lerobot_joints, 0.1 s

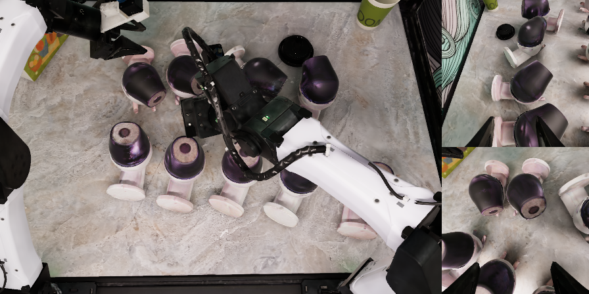R joints 42 95 75 -31 4 25, 337 -13 167, 52 36 -77, 33 -92 -21, 81. L joints -7 127 122 -63 46 72, 477 117 191, 16 -75 -64, -98 -8 -15, 47. Camera -1 -21 828, 37 -3 -93, -1 -100 2
{"right_j1.pos": 42.2, "right_j2.pos": 95.4, "right_j3.pos": 74.9, "right_j4.pos": -30.7, "right_j5.pos": 4.4, "right_j6.pos": 25.2, "right_grip.pos": 86, "left_j1.pos": -7.4, "left_j2.pos": 126.9, "left_j3.pos": 122.0, "left_j4.pos": -62.8, "left_j5.pos": 46.4, "left_j6.pos": 72.0, "left_grip.pos": 50}

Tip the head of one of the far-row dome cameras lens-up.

{"right_j1.pos": 44.2, "right_j2.pos": 104.5, "right_j3.pos": 76.3, "right_j4.pos": -9.7, "right_j5.pos": 0.8, "right_j6.pos": 11.4, "right_grip.pos": 84, "left_j1.pos": -2.4, "left_j2.pos": 138.7, "left_j3.pos": 134.7, "left_j4.pos": -69.6, "left_j5.pos": 43.7, "left_j6.pos": 75.0, "left_grip.pos": 51}
